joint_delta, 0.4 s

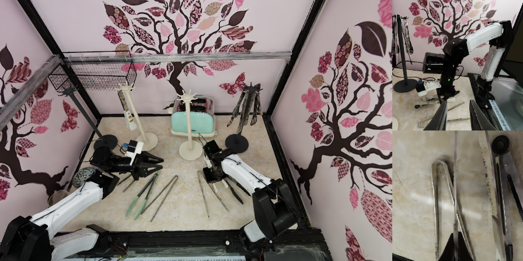R joints 25 88 59 -53 -6 11, 252 -161 79, 10 16 -98, 28 -95 -13, 4. L joints -22 70 37 40 69 -16, 217 45 300, -2 -100 3, -99 3 15, 28. Camera -108 -95 883, 64 0 -77, -2 -100 -2

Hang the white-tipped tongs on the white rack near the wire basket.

R506427446678371507496 L503488502484494493501
